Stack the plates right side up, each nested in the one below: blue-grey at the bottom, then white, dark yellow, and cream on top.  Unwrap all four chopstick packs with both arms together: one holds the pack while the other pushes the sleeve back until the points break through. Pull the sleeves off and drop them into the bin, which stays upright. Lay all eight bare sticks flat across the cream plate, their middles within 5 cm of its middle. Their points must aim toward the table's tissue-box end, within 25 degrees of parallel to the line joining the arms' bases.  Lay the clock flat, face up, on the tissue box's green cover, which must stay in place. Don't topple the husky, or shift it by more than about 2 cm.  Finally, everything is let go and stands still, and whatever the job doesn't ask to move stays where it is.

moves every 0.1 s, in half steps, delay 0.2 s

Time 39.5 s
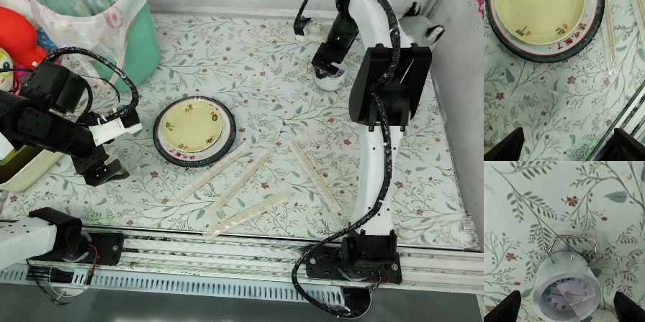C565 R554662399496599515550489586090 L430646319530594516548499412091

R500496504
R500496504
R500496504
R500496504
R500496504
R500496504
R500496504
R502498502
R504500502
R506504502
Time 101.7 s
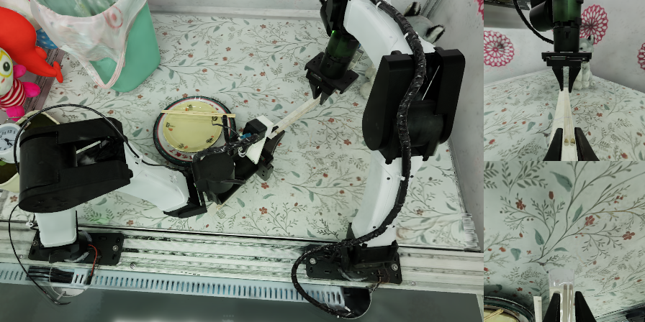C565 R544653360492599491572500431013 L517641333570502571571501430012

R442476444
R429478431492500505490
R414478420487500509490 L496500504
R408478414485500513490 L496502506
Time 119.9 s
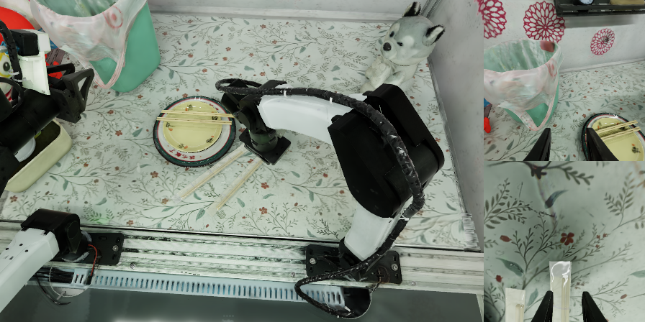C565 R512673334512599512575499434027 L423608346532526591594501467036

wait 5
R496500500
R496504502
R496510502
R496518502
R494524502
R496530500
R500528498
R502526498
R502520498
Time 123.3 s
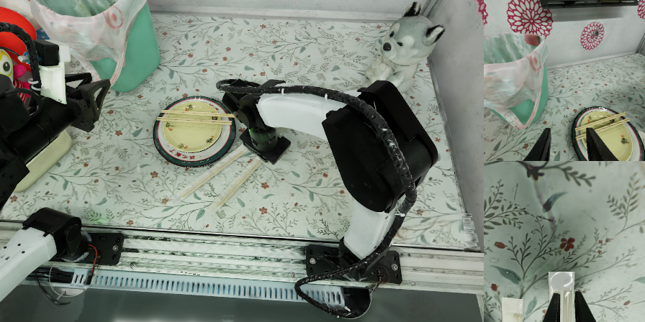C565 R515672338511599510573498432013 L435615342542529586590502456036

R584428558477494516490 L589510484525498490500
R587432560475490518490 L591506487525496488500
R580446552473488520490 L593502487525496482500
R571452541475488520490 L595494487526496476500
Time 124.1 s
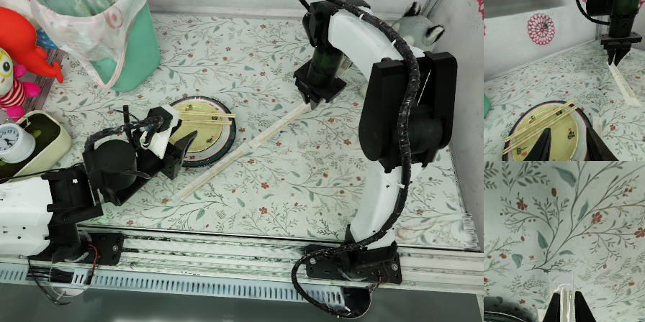C565 R542656361497600497569499427013 L474636329558524578578513438036

R501480490491490509490 L611474478517508459500
R497482488495492508490 L615462478515508457500
R493482490496494506490 L603452482515508457500
R494484494498494506490 L589458484511506463500
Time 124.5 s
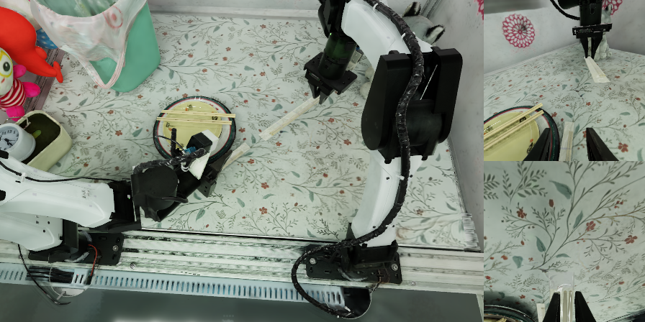C565 R544655362494600493570499429013 L491645324565517574573510433036

R494484496498496504490 L561462490510504469500
R494484496498496504490 L546468493506502477500
R496484498 L524468498507498483500
R498490498 L514472501505498488500
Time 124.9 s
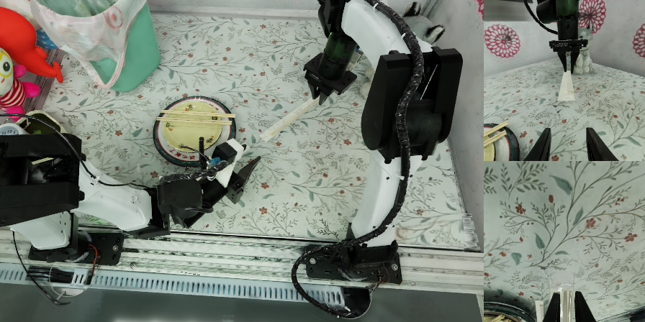C565 R543654362493599492571499430013 L503644321570507571571503429036

R498496496 L508476501505496492500
L506482504504496494500
L506484504504496494500
L506486504504498496500
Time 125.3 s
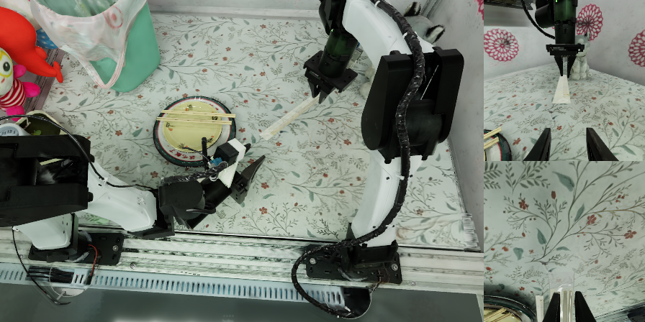C565 R543653361492599491572500431013 L504642321571504571571501429036

L506488502
L502494502
hold
hold
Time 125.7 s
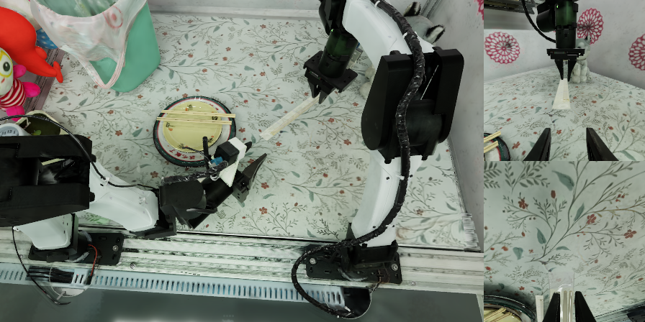C565 R543653361492599491572500431013 L505640321570501571571501430036

hold
hold
L509502507
L515502517
L535504536
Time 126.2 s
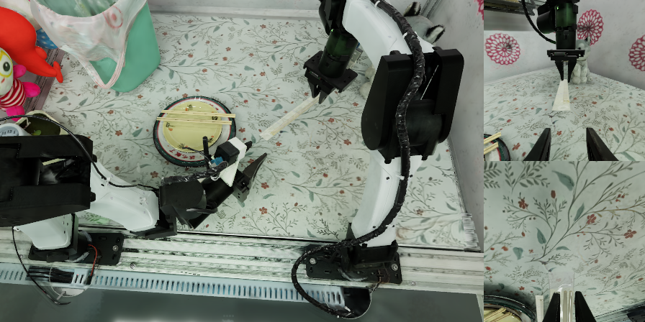C565 R543653361492599491572500431013 L505640321570501572572501430036

L546506555
L548510559
L546516551498504506500
L534518530498506506500
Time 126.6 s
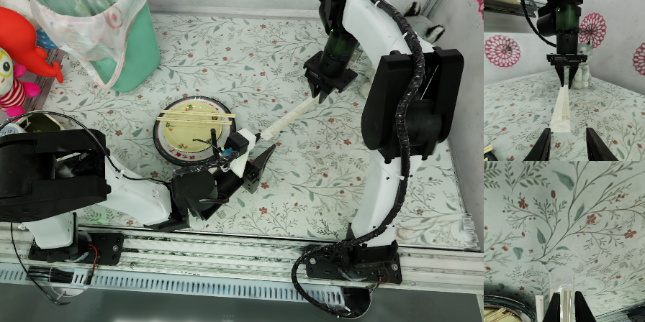C565 R543653361492599491572500431013 L511639329568499573573499432036

L523518516497506508500
L510516505497504508500
L506514504498504506500
L502512504498502506500
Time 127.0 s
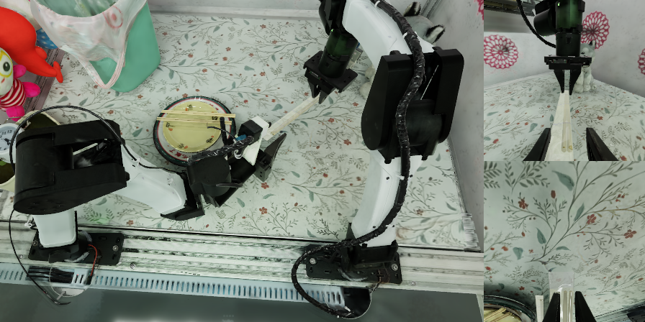C565 R543653361492599491572500431013 L516640332569499573573500431036

L502510504
L502508504498502504464
L502508504498502504464
L502508502498502504486
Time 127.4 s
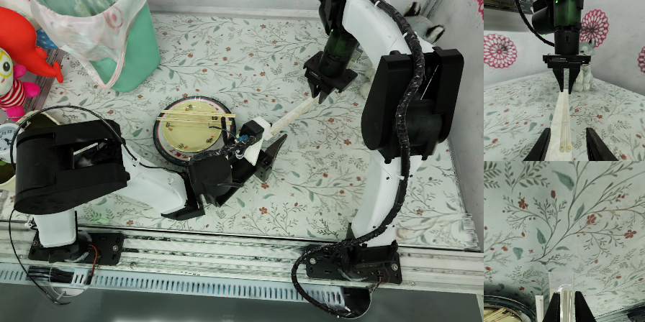C565 R543653361493599491572499431013 L516640332569500573573500431014

L502506500498502502488
L502504498498502502488
L502504498498502502488
R494496494 L502504496
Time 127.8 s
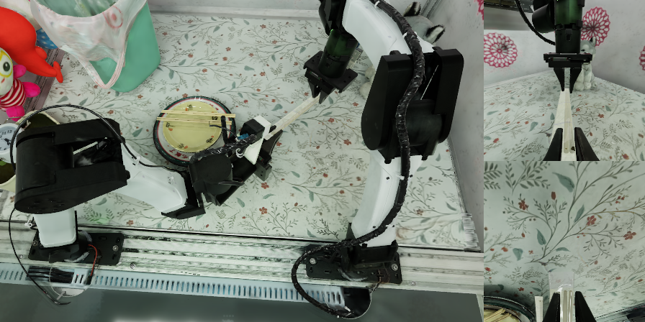C565 R543653361493599492572500431013 L516641333569501573573501431013

R489494487 L502504496
R478490474 L502504496
R465482462
R452470453
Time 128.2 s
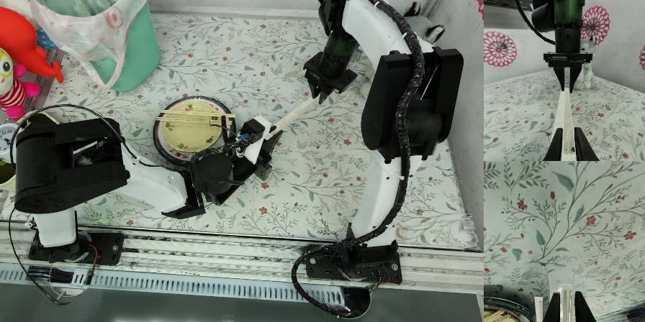C565 R543654360492599490572499430013 L516641333569502572572500431013

R446462448 L498496498
R437462436
R420462424495500508490
R410462416491500511490 L496500504
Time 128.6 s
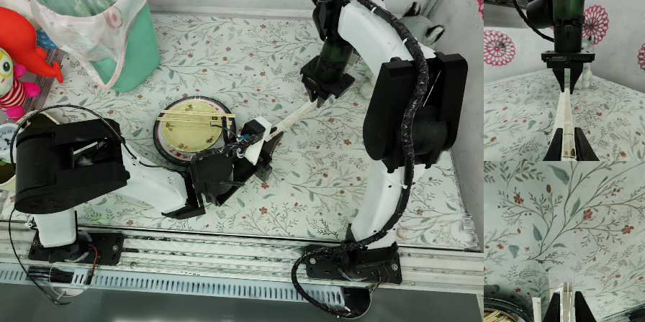C565 R541652357498600496571498430013 L516641332570501572572500430013

R420464422493500511490
R441468434493502509490
R450472441495502508490
R460476453495502508490
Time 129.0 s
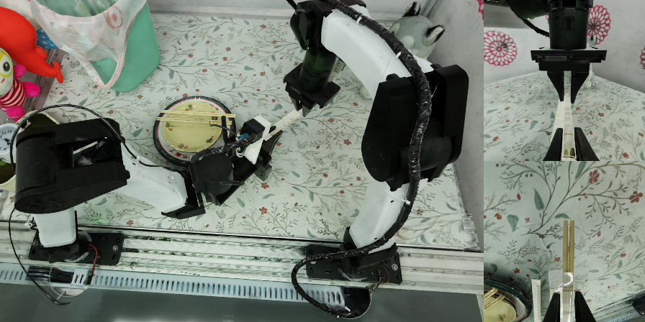C565 R530649348496600494572499431013 L516641333569502573573500431013

R469478462495502508490
R476482472494502506490
R480484477496502506490
R482484479496502506490
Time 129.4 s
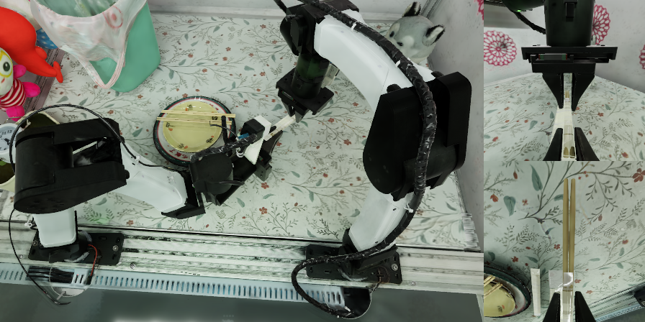C565 R527647344495600493572499431013 L516641333569502572572500431013

R485484481496502506490
R485486481496502506490
R485486483496502506490
R487486485496500504518
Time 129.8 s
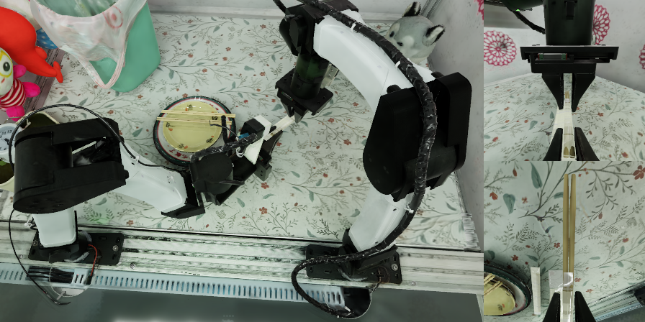C565 R527647344495600493572499431013 L516641333569502572572500431013

R489490489498500504518
R494492494500500504515 L498504500
R504496506 L496498504500496494490
R511500509 L494494504499496492490
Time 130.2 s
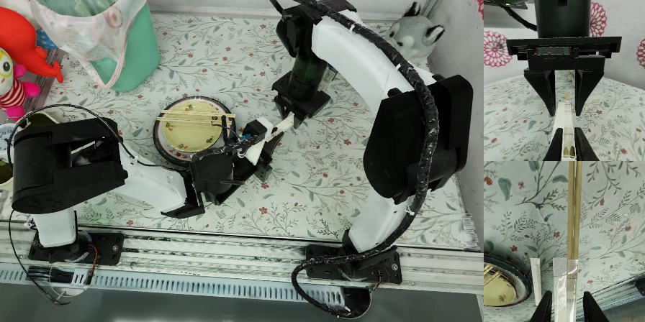C565 R523645340490599490571500430029 L516642332571504571571503429013

R511504511 L494494504499496492490
R511504509 L494496504499496492490
R509504509 L496496504500498494490
R515510517507498491500 L496500504
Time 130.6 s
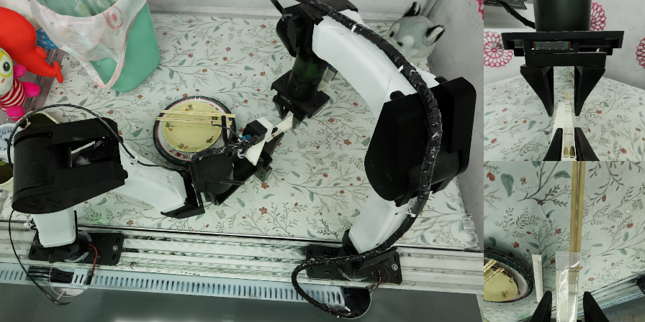C565 R523645340490599491571500430029 L516641332571502571571503429013

R520514523511498487500 L498504502
R535526540522498478500 L498508502
R550536553532498470500 L500508502
R561542568541498461500 L500504502
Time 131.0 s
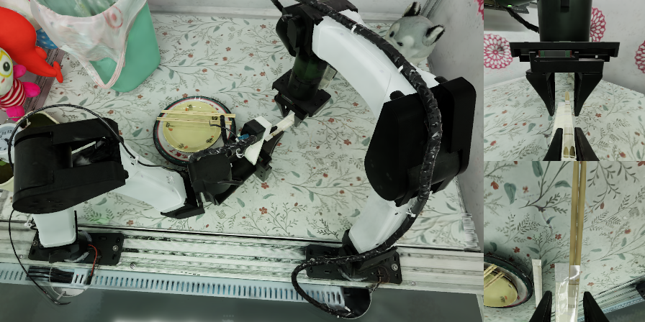C565 R526646343495600495572500430029 L516640332571501571571501429013

R568538581549498456500
R556526576546500465500
R545516567540500471500
R526502550529500482500
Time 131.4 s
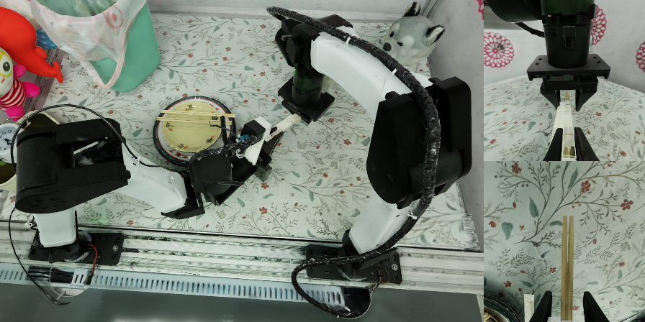C565 R534654349514598510572497431029 L516641332570501571571501430013

R517494535519500491500
R510492523514500495500
R507494516510500497500
R507496512508500497500
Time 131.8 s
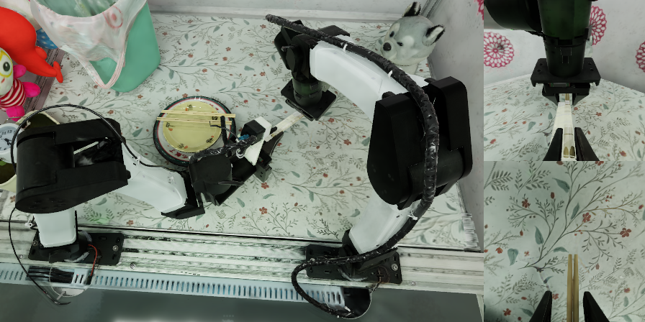C565 R537655354520596519572499430029 L516641332570501571571501430013

R507496508506500498500
R504498506
R502498504
hold
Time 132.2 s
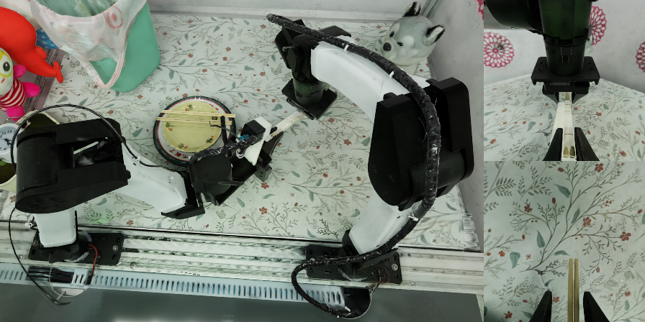C565 R538655355521595521572500430029 L516641332570501571571501430013

hold
R500500498500500500470
R500500498500500500470
R500500498498500500489
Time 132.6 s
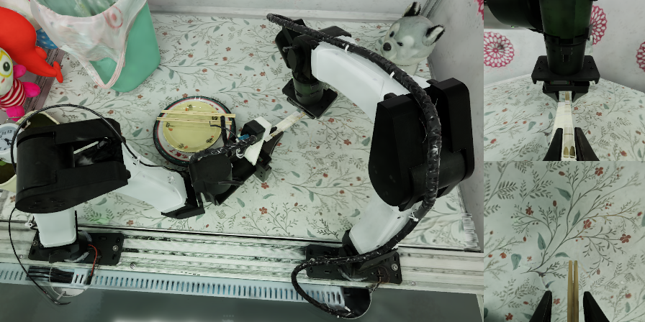C565 R538655355522595522572500430011 L516641333570501572572501430013

R500500498498500500492
R498500500498500500492
R498500500500500500492
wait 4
R502502506 L495496490
R509504511 L489492485
R520510525 L474486470
R531516536 L457480459
R537520545 L446476446
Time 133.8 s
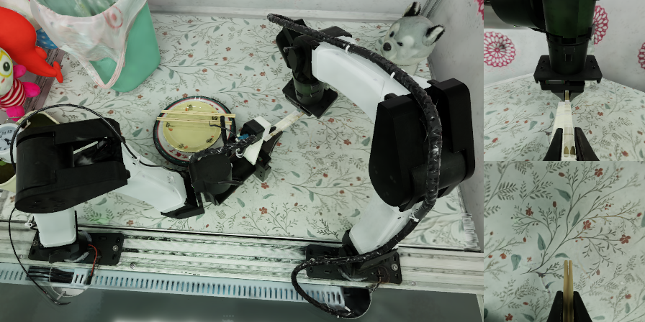C565 R539655356522595522571500430008 L515641332570502571571501430013

R538524551 L440474444
R534526556 L438472444
R532526558502494504493 L438472444500494500490
R530526556502494504493 L440472446500494500490
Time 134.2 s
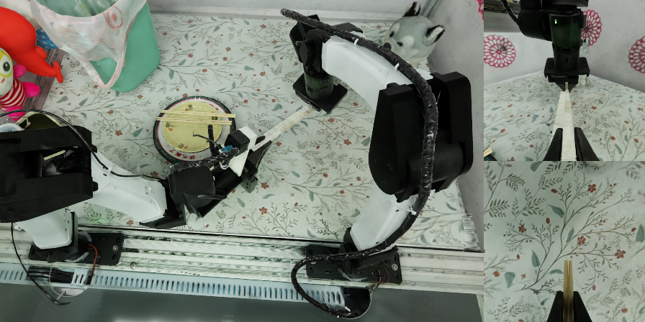C565 R546657361524595521570498429008 L507637323571502570570502428013

R530524558 L440476448
R533522562 L438478450
R533524562 L438480450
R528522552 L449486458
